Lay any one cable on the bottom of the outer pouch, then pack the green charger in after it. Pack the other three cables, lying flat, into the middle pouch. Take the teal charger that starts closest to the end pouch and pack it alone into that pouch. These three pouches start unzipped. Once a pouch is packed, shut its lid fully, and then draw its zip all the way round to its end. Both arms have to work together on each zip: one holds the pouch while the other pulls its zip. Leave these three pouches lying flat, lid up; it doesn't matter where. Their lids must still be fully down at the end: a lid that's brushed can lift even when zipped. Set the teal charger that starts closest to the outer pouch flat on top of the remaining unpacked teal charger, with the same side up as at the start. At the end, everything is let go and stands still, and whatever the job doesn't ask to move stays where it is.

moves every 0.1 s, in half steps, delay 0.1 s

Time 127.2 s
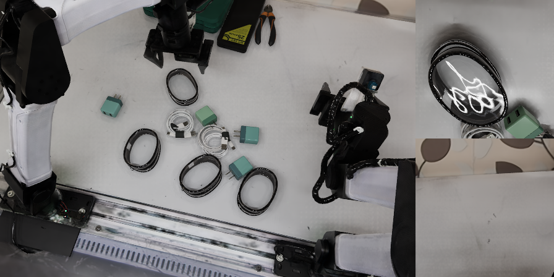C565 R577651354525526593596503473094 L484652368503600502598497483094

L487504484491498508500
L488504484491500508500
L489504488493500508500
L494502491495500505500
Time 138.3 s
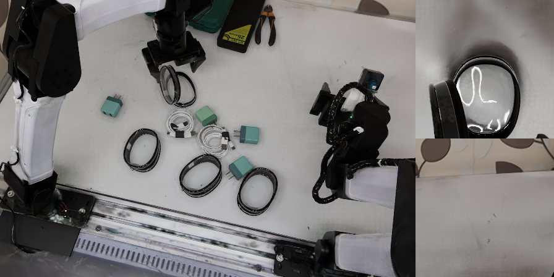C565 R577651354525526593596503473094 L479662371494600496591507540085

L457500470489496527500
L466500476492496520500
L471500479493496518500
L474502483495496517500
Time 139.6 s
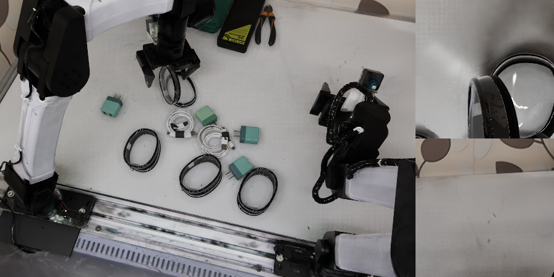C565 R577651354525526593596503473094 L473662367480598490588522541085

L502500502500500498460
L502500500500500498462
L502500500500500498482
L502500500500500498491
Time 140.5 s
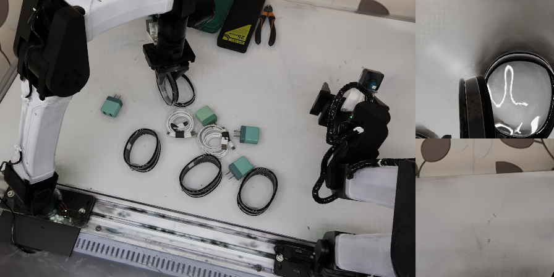C565 R577651354525526593596503473094 L473662367480598490588522541028

L502494500500500498492
L502490502500500500495
L500484502500500500493
L500480500500500500495
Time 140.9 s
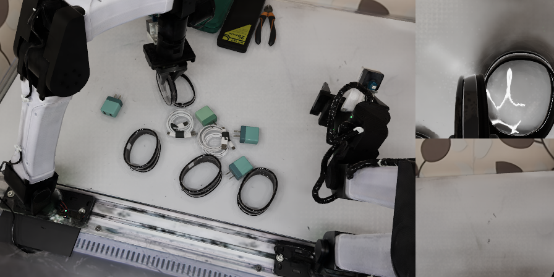C565 R577651354525526593596503473094 L474661367481598490589521541018

L498476498500500500491
L497470495498500502492
L491468496504500491493
L485470497508500480493
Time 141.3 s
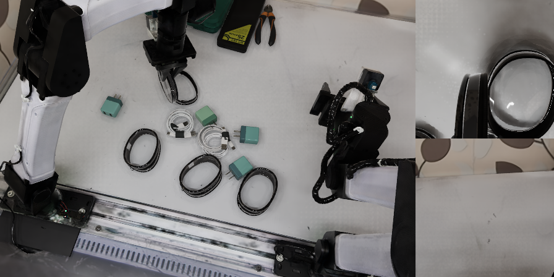C565 R577651354525526593596503473094 L474659367482598491589520541016

L481478496514502470490
L488472509520502461490
L498474521527502453490
L507480525529502453490
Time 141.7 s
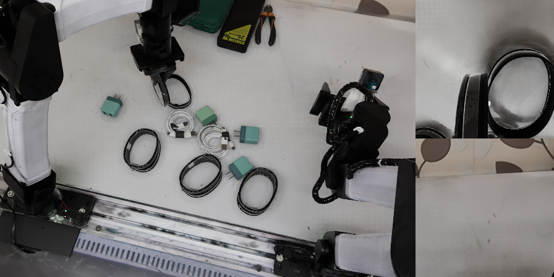C565 R577651354525526593596503473094 L469658364493600493590509543016

L509486525529504453490
L512486526529504453490
L512484528529504451490
L512482530531504451490
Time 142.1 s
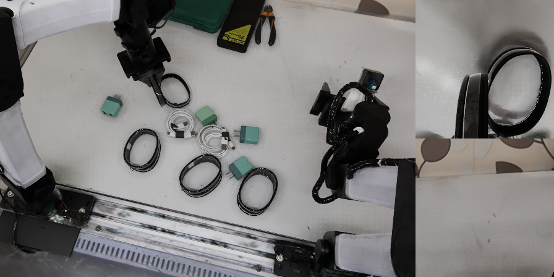C565 R577651354525526593596503473094 L466660364511599501589490544016

L517486531527506462490
L523488530523506473490
L526492527519506482490
L521492522515504485490
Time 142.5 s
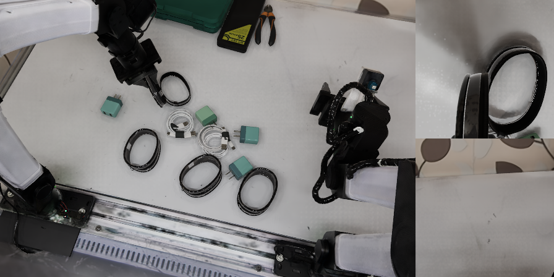C565 R577651354525526593596503473094 L466662365522597507587477543016

L514496518512504489490
L511498514511504492490
L509500514511504492490
L508498511509502492490
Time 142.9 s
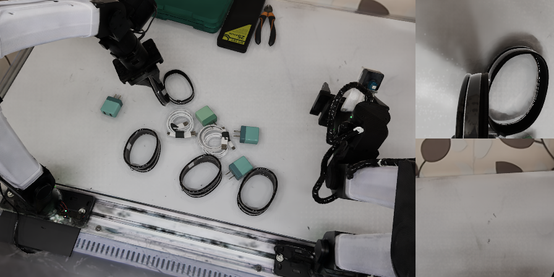C565 R577651354525526593596503473094 L467663366525597509587474542016

L506498509507502494490
L503498505505502495490
L503498505505502497490
L503498505505502497490
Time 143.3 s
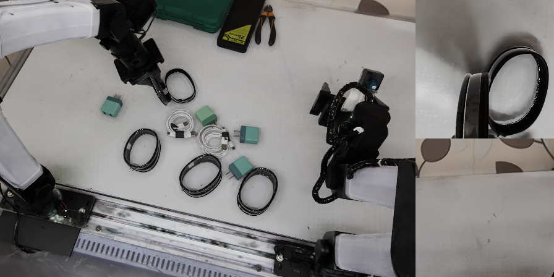C565 R577651354525526593596503473094 L467663367526596510587473542016

L501496506505502497490
L501496504
L500496502
L500496502
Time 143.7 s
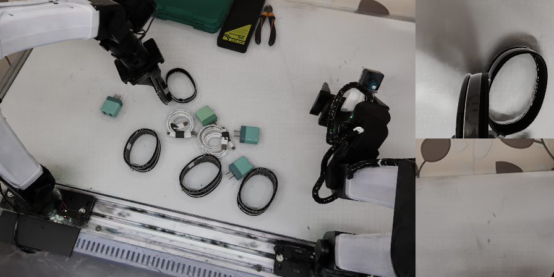C565 R577651354525526593596503473094 L468663367527596511587471540016

L500496502
L500496502
L500496502
L500496502
L500496502500500500531
L500496502500500500531
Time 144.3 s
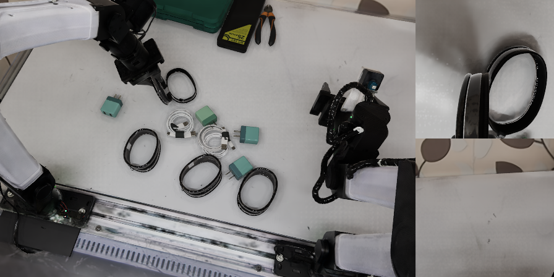C565 R577651354525526593596503473094 L468663367527596511587471540023

L500496502500500500523
hold
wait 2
L493474497
L487452495
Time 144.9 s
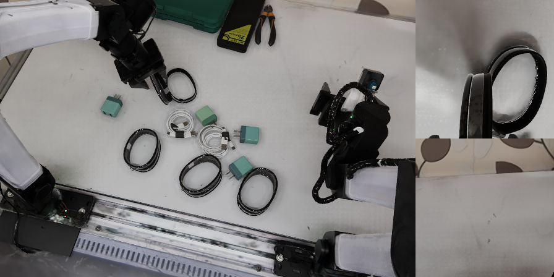C565 R577651354525526593596503473094 L467663367527596511587471540045

L491434486
L497426476
L516448452498504502500
L533470432495506507500
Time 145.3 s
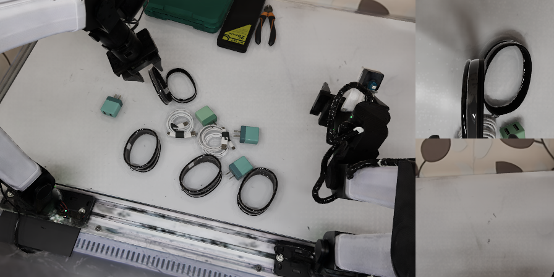C565 R577651354525526593596503473094 L466652365528595513587469539045

L537490433494506509500
L539502435493508518500
L535506444494510522500
L531508453495510524500
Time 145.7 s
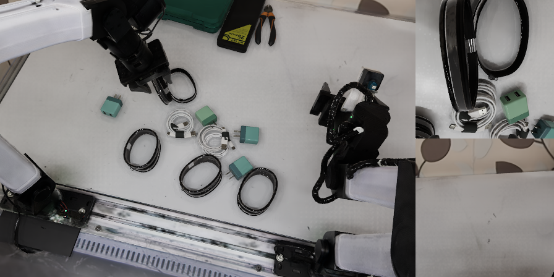C565 R577651354525526593596503473094 L474650354524597508591474532045

L526524460495510524527
L512540469493506524527
L505542474494504522514
L506536480496502519500
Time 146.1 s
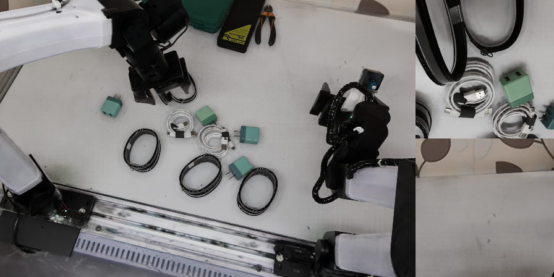C565 R577651354525526593596503473094 L479652348518598504595481525071

L507530486499502515500
L506528489499500515500
L506526491499500513500
L506526491499500513500
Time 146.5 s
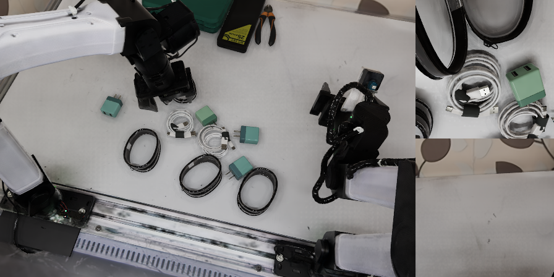C565 R577651354525526593596503473094 L480655345513599503597486522072

L506524491499500513500
L504522491498500511500
L501518496498508519500
L497516496496516527500
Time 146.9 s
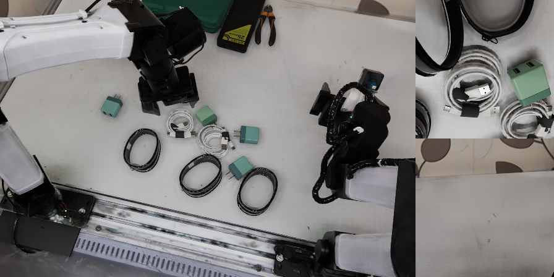C565 R577651354525526593596503473094 L481657344511599502597489520072

L496514499495516526500
L491514494496512521500
L482514492497506517500
L486514493497504513500
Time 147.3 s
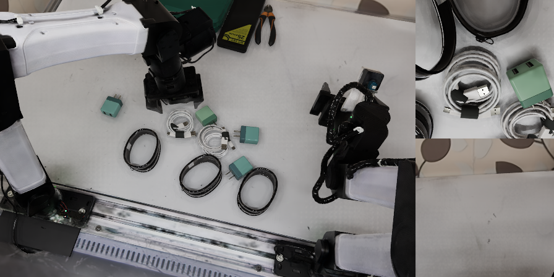C565 R577651354525526593596503473094 L482657344504600500599496515072

L491514496498502511500
L493514495498502511500
L495512497500502508500
L498506498
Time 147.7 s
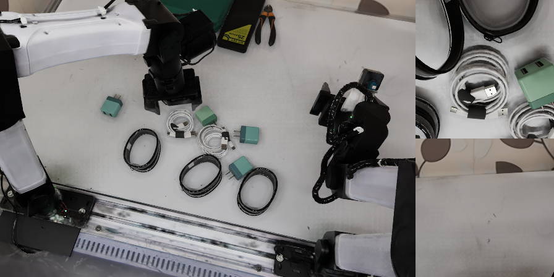C565 R577651354525526593596503473094 L481659344501600499599499514072

L498502500
hold
hold
hold
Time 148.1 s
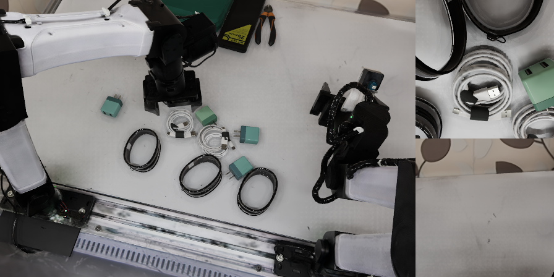C565 R577651354525526593596503473094 L481659344500600499599500513072

L500518498500512500500
L501536496500526500500
L501556494500534500500
L501566494500534500500
L504560497500530498500
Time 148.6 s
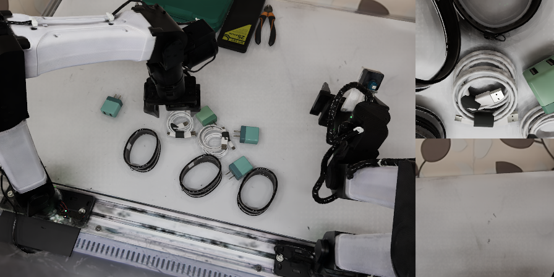C565 R577651354525526593596503473094 L480665342498600498600502501072

L509548502503522495500
L511540504503516495500
L509534502503510495500
L507532503501508496500
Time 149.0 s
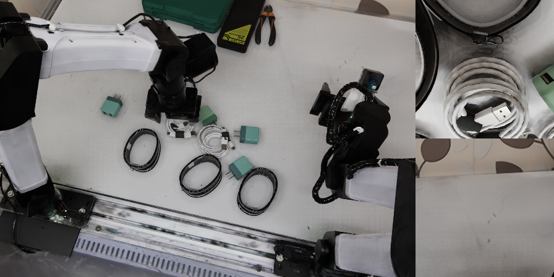C565 R577651354525526593596503473094 L480670342498600498600502492072

L502526502502506498500
L502524500
L502526500
L500528498
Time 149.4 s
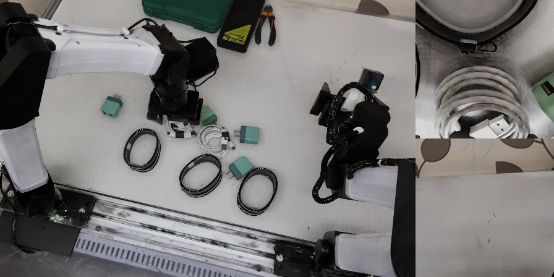C565 R577651354525526593596503473094 L481673343499600499599501490072

L500526498
L500518498
L499516496
L497516496
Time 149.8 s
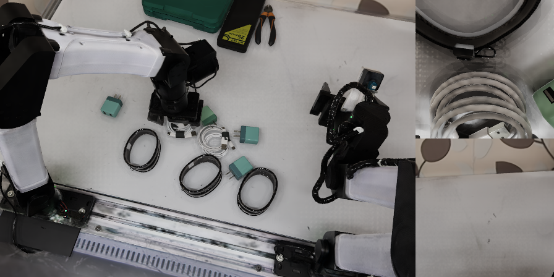C565 R577651354525526593596503473094 L481674343499600499599501489072

L497516496
L497516496
L497516496
L495514495
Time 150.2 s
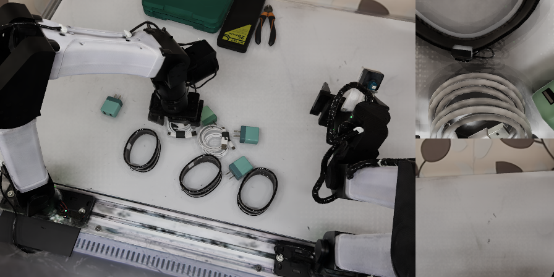C565 R577651354525526593596503473094 L481675343500600500599500489072

L497508496
L502498500
L504496501
L504496501
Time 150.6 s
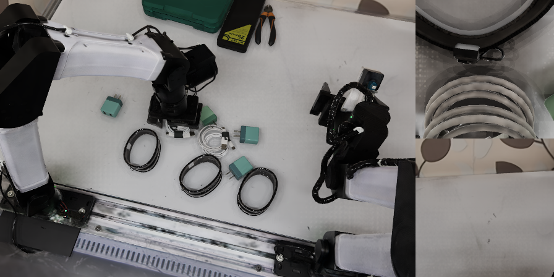C565 R577651354525526593596503473094 L480677342498600499599501489072

L504496501
L504496501
L504496501
L504496501
L502496502
L504496501
L504496501
L502496502500500498478
L502496502502500498478
L502496502500500498488
L500496500500500498492
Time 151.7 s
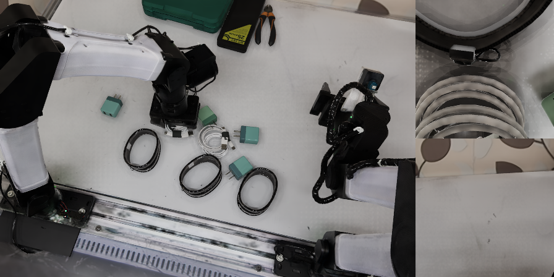C565 R577651354525526593596503473094 L481677343499600499599501489058

L500496500500500500492
L500496500500500500493
L500474500
L500450500
L500410502
L499376504500502498490
L494356509500506498490
